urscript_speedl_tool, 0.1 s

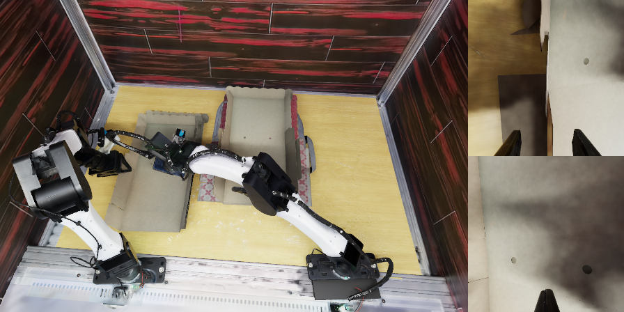R -241 850 509, -42 80 42, 87 49 -6, 0. L -381 833 478, 37 91 20, 93 -37 -2, 41. Camera 889, -1 84 54, 100 1 0

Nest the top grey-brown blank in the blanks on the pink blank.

speedl(in_tool([0.001, -0.005, -0.001, 0.00, 0.00, 0.00]), a=5) # right
rq_move(255) # right
speedl(in_tool([0.004, -0.001, 0.002, 0.00, 0.00, 0.00]), a=5) # left
rq_move(140) # left
